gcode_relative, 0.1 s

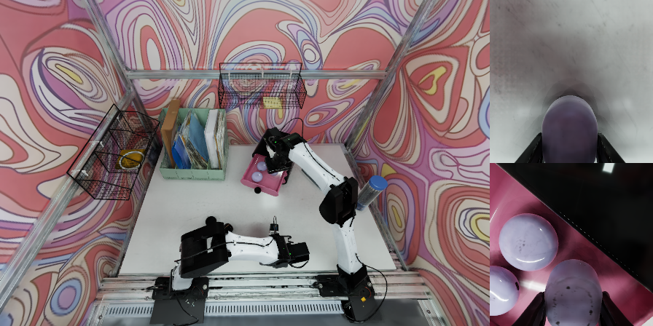R 433 -71 164, 29 6 -96, 23 -97 1, 41. L 106 -39 21, 29 0 -96, -9 -100 -2, 41. Camera -127 67 881, 64 -1 -77, -1 -100 0

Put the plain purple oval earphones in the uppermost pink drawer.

T1 G91 G1 X0.6 Y0.1 Z-0.6 A-0.1 B0.1 C-0.3 S54.6
T2 G91 G1 X-2.1 Y-1.7 Z10.3 A-0.3 B-0.4 C0.0 S24.5
